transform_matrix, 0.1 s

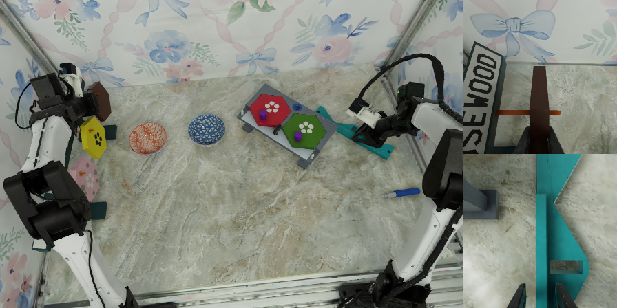R 457 -375 34, 32 37 -87, 72 -69 -3, 28. L 614 439 133, 77 -7 -63, -2 -100 9, 15. Camera 3 52 853, 47 -2 -88, -9 -100 -2
right matrix: 0.611 0.724 0.321 0.457 0.622 -0.689 0.371 -0.375 0.490 -0.027 -0.871 0.034; gripper: 0.028
left matrix: 0.635 -0.016 0.773 0.614 0.056 -0.996 -0.066 0.439 0.771 0.086 -0.631 0.133; gripper: 0.015

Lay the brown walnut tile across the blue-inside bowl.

right matrix: 0.612 0.724 0.319 0.449 0.622 -0.689 0.372 -0.380 0.489 -0.029 -0.872 0.070
left matrix: 0.641 -0.022 0.767 0.610 0.054 -0.996 -0.074 0.400 0.765 0.089 -0.637 0.140; gripper: 0.000
